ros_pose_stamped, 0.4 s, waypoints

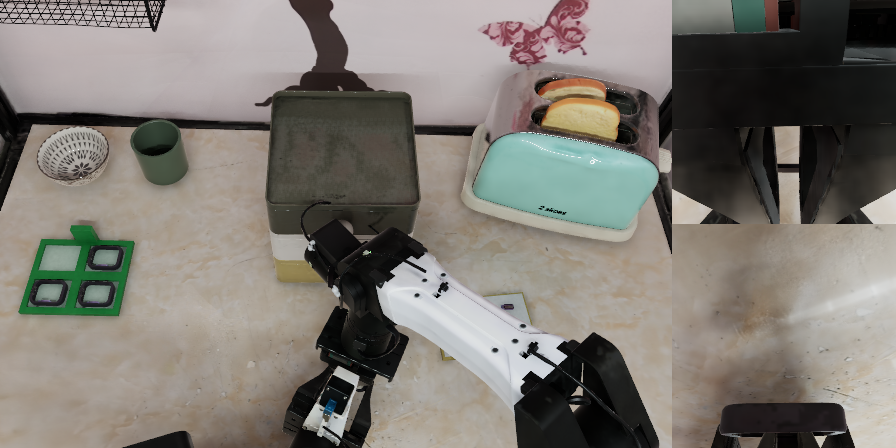R 273 -33 73, -18 13 -97, -41 -91 -5, 13. L 267 -28 67, 89 -41 -20, -43 -90 -6, 49. Camera 5 0 867, 54 -1 -84, 1 -100 2
right_pose: {position: {x: 0.2728, y: -0.0326, z: 0.0726}, orientation: {x: -0.972, y: 0.204, z: 0.104, w: 0.047}}
right_gripper: {position: 0.0129}
left_pose: {position: {x: 0.2674, y: -0.0282, z: 0.0667}, orientation: {x: 0.750, y: -0.189, z: 0.623, w: 0.116}}
left_gripper: {position: 0.0494}

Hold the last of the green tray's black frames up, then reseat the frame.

right_pose: {position: {x: 0.2931, y: -0.0446, z: 0.0439}, orientation: {x: -0.974, y: 0.207, z: 0.087, w: 0.033}}
right_gripper: {position: 0.0000}
left_pose: {position: {x: 0.2668, y: -0.0304, z: 0.1004}, orientation: {x: 0.732, y: -0.161, z: 0.647, w: 0.141}}
left_gripper: {position: 0.0342}
